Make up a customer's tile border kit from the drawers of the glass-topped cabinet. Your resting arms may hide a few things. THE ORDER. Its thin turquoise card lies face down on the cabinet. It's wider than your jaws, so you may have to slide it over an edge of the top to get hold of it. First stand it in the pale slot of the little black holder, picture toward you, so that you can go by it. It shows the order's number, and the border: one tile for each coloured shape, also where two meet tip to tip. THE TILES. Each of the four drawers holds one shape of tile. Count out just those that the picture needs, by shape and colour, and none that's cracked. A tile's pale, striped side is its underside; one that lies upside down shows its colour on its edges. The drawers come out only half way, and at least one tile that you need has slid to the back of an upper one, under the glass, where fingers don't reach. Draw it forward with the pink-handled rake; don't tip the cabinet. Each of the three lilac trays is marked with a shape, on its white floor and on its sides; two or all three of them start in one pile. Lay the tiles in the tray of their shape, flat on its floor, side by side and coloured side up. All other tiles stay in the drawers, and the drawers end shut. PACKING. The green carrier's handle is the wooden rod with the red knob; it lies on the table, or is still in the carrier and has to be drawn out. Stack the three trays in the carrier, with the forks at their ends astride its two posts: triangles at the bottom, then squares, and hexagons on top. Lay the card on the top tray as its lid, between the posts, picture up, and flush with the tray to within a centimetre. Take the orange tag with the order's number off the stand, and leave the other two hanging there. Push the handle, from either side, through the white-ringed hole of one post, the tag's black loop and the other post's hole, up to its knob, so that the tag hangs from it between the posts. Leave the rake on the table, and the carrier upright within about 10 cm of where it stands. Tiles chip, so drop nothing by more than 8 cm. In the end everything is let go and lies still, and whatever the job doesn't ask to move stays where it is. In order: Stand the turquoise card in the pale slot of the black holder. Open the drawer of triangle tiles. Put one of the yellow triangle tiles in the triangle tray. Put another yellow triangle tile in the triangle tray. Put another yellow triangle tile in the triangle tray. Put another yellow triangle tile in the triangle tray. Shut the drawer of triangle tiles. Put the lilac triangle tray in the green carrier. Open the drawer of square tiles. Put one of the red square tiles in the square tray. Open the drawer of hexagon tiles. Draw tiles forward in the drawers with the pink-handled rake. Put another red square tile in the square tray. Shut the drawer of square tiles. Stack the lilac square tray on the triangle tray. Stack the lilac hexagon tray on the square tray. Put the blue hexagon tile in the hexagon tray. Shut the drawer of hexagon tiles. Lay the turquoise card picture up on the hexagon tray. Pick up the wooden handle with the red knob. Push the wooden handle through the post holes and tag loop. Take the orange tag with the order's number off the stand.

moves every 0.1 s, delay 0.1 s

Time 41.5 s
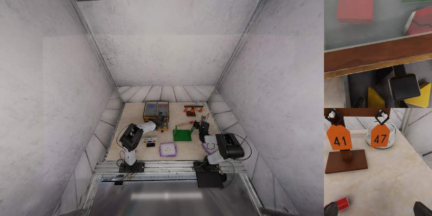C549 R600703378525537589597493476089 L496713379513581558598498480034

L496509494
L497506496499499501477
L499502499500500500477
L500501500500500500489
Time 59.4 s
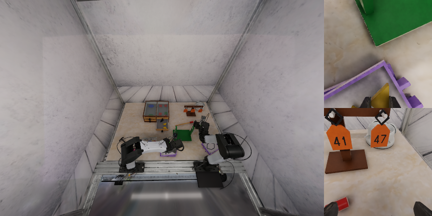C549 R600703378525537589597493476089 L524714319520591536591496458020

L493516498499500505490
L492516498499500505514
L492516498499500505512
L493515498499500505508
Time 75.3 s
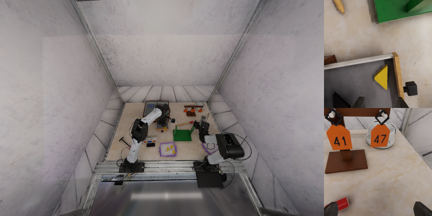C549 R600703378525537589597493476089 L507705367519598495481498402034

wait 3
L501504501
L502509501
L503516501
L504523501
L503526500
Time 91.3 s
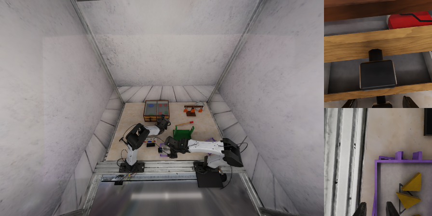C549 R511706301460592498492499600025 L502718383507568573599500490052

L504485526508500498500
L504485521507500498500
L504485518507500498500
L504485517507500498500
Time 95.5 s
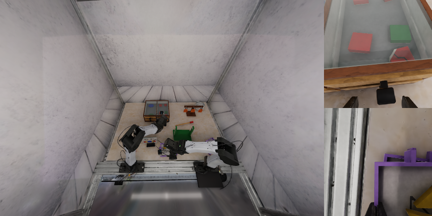C549 R511711300463593495492502600004 L500698384511559580599494490047

R507457511503501502497 L501499482477492505493
R511454512502500502497 L510519492477492507500
R514450513502500502497 L508534490479493510500
R517446513503500502497 L496540480482495511500
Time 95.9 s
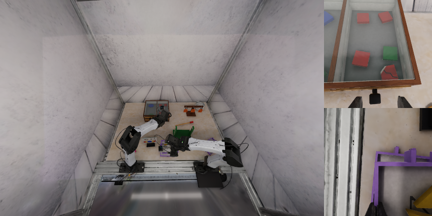C549 R513701304463593496494502600004 L505691387508566574600492497040

R519445511503500502497 L491532478486496509500
R522449509503499502497 L490520479490497506500
R525453509 L492514482492498505500
R528456510 L494513484493499504500
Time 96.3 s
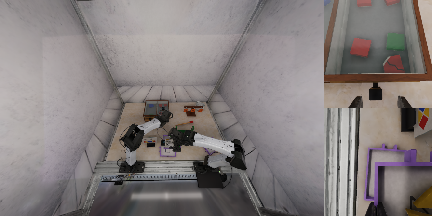C549 R518687308461592498496500600004 L504696385503571570600496500040

R529458510502499501497 L495512484493499504500
R530460511 L495510486494499504500
R531462512502498501497 L495509489495499503500
R532466514503498501497 L496506493497499502500
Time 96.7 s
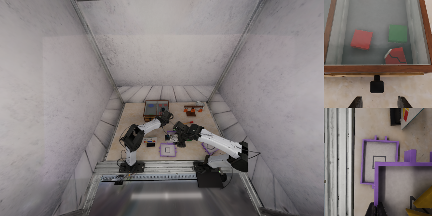C549 R525677314462592499499501600004 L503698382501575567600498500040

R532468515503497502497 L497503497
R532472517503497502497 L498502498
R531474519503496502497
R529479523503495502497
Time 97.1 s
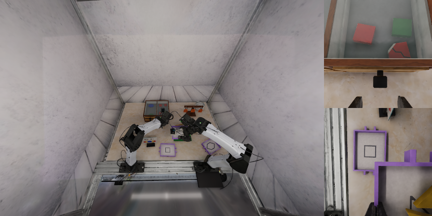C549 R535671323462592501502500600004 L502699382500575566600499501040

R528484526503495502497
R526495528503496502497
R525501529503497503497
R515504517504496503497
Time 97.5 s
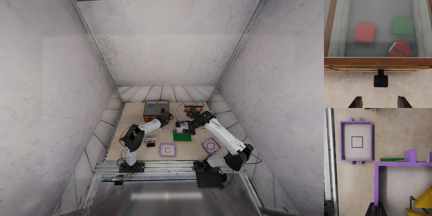C549 R545670334461592503505499600004 L502700381499576565600500501040

R505506506503495503497 L501498501
R498505498503494502497 L501498501
R497503497503496502497 L501498501
R498499498503497502497 L501498501
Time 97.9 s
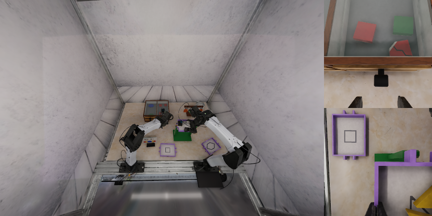C549 R547673336461592502503499600004 L502700381499576565600500501040

R498497497503497502497 L501498501
R498495496503498502497 L501498501
R499494496502498502497
R499494496502498502497
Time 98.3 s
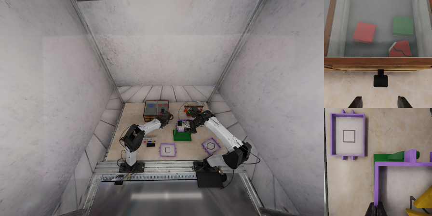C549 R546674337461592503502498600004 L502699381499576565600500501040

R499494496502498502497
R499494496502498502497
R499495496
R500496497
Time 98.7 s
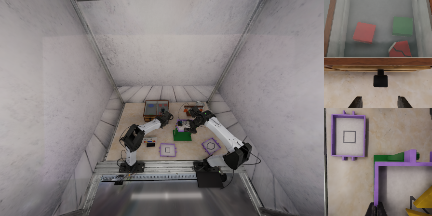C549 R546673336459591504501497600004 L502699381500576565600500501040

R500499498
hold
hold
hold
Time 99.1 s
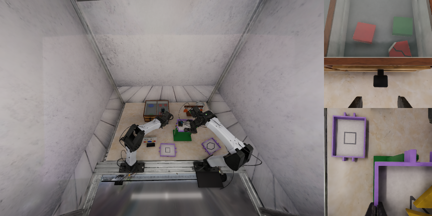C549 R546672336458591504500496600004 L502699381500576565600500501040

R500502500
R501504500
R501506500498500499497
R501507501498500498497
R500507502497500498497
R500509502497500498497
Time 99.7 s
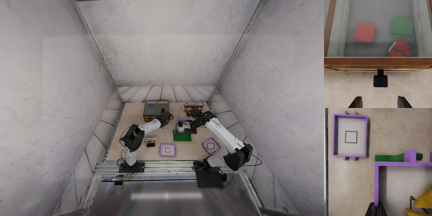C549 R546674335459591502500498600004 L502699381500576565600500501040

R500511502496500497497
R500512502496500497497
R500512502495500497497
R501513502495500497497
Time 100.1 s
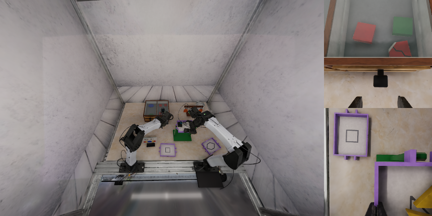C549 R546676335460592500500500600004 L502699381500576565600500501040

R501513502498500498497
R501513501500501500497
R501511501
R502508501502501501497
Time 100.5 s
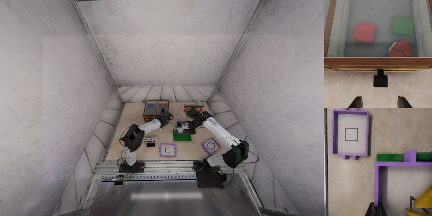C549 R546680336461592499500502600004 L502699381500576565600500501040

R502505501504501501497
R501504501504501502497
R501502502504501501497
R501501502
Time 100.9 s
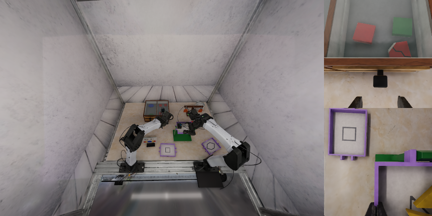C549 R546681336459591502500498600004 L502699381500575566600499501040

R502500502
R502500501
R502500500
R502500500
R502500500
R502500500
R502500500
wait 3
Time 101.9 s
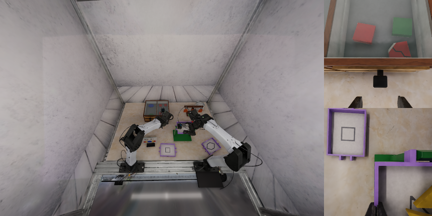C549 R546681336460591503500497600004 L502699381500575566600499501040

hold
R501507501 L500504504
R501514501 L500508508
R501525501 L501515513500501500500
R500532502 L501522517
R499536502 L501527515
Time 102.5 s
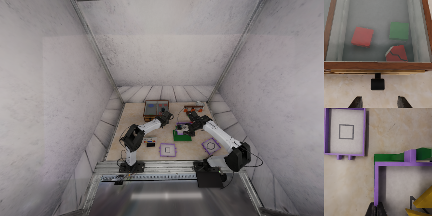C549 R547688335460592502500497600004 L504698383501574568600498501040

R498537503 L499529513
R498537504 L499524508498502501500
R498537505 L500518505
R498538506 L500516503
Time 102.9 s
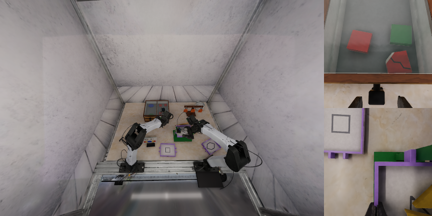C549 R547701335460592503500497600004 L504701387501572569600498500040

R497539506 L498519501496501502500
R497538506 L497520500496501502500
R497535506 L497520500495501502500
R497529507 L497518499496501502470
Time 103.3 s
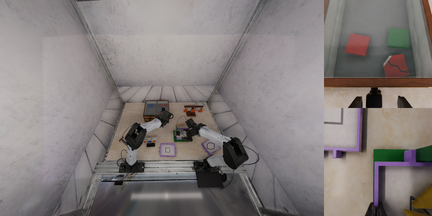C549 R547711334460592502500498600004 L504702387502573569600498500040

R497525507 L498514499497501502470
R497518506 L500508498498501501485
R497513506 L503507498498502499491
R497508505 L503507498498502499491
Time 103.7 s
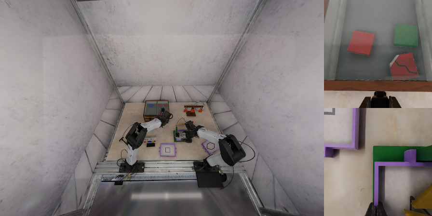C549 R547717334461592502500498600004 L502704387499574568600500501020

R497505505 L503507498498502500491
R498505504 L503507498
R498505504 L503507498
R498505504 L503507498
R497505504 L503507498
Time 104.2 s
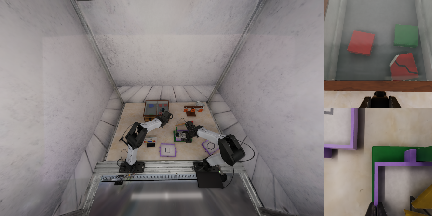C549 R547717334460592502500498600004 L502704387499574568600500501020

R498505504500500500518 L503507498
R499505504500500500518 L503507498
R499504504500500500514 L503507498
L503507498
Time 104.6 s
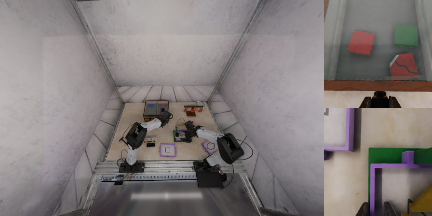C549 R546719336460591502500497600020 L502704387499574568600500501020

L503507498
L503507498
L503507498
L503507498
R500492499 L503507498
R500484499 L503507498
R500473499 L503507498
R500463500 L503507498
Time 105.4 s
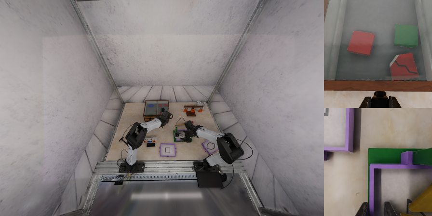C549 R546717336460592502500498600020 L502704387499574568600500501020

R500460498501500499500 L503507498
R500462494501500497500 L503507498
R500467491500500496500 L503507498
R500470489499501495500 L503507498
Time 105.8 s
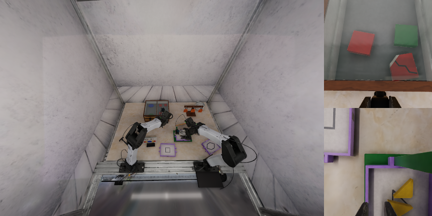C549 R545705337461592504499495600020 L502704387499574568600500501020

R503462491498504495500 L503508490497502500490
R505454493498507495500 L503508483495502500490
R513443499496515495500 L502509470491502500490
R520437502493522495500 L500509458488501500490
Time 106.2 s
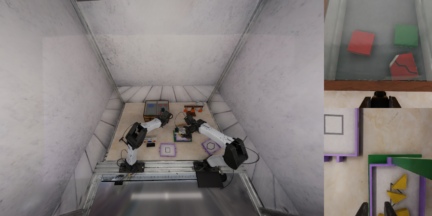C549 R545694338464593505504496600020 L502704387499573568600500501021

R531441508489530496500 L500509446485501500490
R541448511486536497500 L500509438483501500490
R550462510485539498500 L500510434482501500490
R553469508486540499500 L499510432481501500490
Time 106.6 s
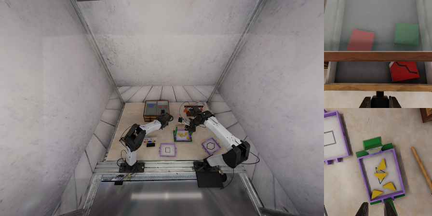C549 R554675346467594512537501593020 L503704378499577564600500501021

R556474504490540500500 L499510433481501500490
R557476503494540501500 L499510434480501500490
R557482499498540501500 L499510443482501500490
R556483497502539502500 L499510451484501500490
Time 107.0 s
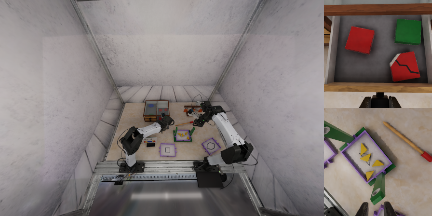C549 R573669351473595518572508569020 L503704366499582557600500502021

R553484492508538502500 L499509460486501500490
R552488488511538501500 L500509467488501499490
R549493485515537500500 L500509471489501499490
R548493486518536499500 L500509472489501499490
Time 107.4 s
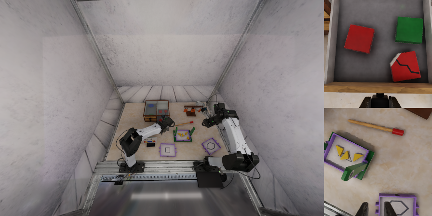C549 R591666347482592535594505535020 L503704363499583555600500502021

R546493486522535498500 L500509473489501499490
R546492486524534497500 L500509473490501500490
R543491487524532496500 L500509476490501500490
R542490489524531496500 L500509481491501500490
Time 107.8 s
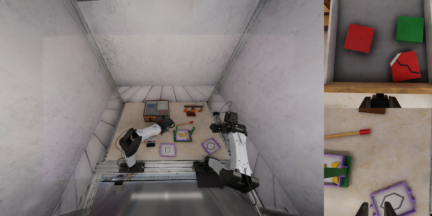C549 R605667339500583555600500499020 L503704360499585553600500502021

R533490494520524496500 L500509487493501500490
R525490498516518497500 L500509490494501500490
R515489502511510497500 L500508491494501500490
R510491504507506498500 L500508491495501500490
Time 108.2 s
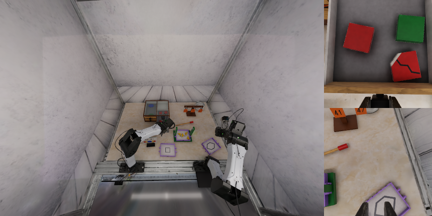C549 R612666336515573566598500478020 L503704359500586552600500502020

R506493503505504498500 L500508491494501500490
R505494502504503498500 L500508491495501500490
R505495502504502498500 L500508491494501500490
R504495501504502498500 L500509491494501500490
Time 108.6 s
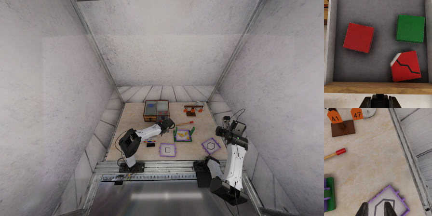C549 R613665336516573567597500477020 L503704359500586552600500502020

R503495501503502498500 L500508491494501500490
R501496501 L500508491495501500490
R501498501 L500508491494501500490
L500509491494501500490
